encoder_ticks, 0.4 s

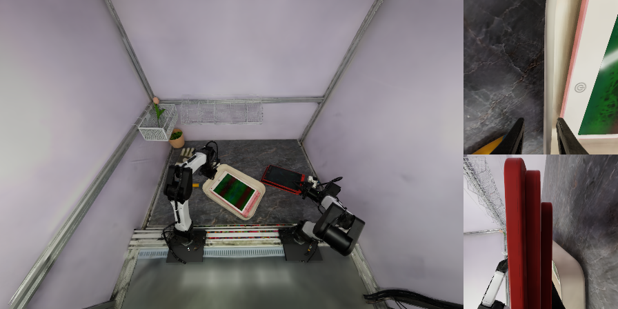R joints -42 72 25 -16 -77 32, 260 -317 140, 73 66 -20, -19 -8 -98, 15. L joints -15 112 83 -60 3 19, 351 202 57, -2 -7 -100, -55 -83 7, 30. Camera -110 62 879, 63 -1 -78, -1 -100 0
1573,2862,2336,1868,1168,2416,15,1882,3321,2990,1368,2083,2259,30

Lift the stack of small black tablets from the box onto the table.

1485,3171,2591,1297,1119,1719,0,1882,3321,2992,1366,2083,2259,30
